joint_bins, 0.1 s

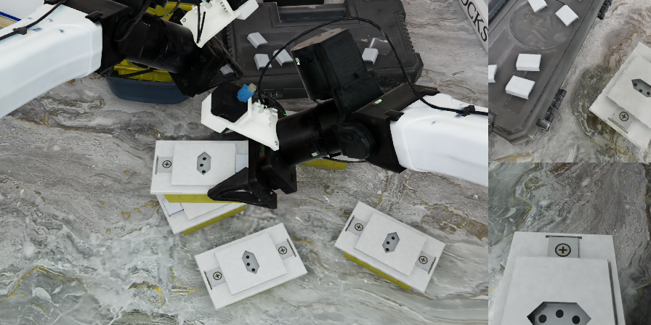R joints 36 95 59 -10 -45 -36, 269 27 146, 0 86 -51, 100 0 -2, 77. L joints -26 110 87 -26 26 25, 420 16 155, 33 -66 -68, -88 -47 3, 26. Camera -110 3 746, 54 -1 -84, -1 -100 1

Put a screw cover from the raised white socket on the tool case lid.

128 128 128 128 128 128 102 127 133 133 130 122 122 0
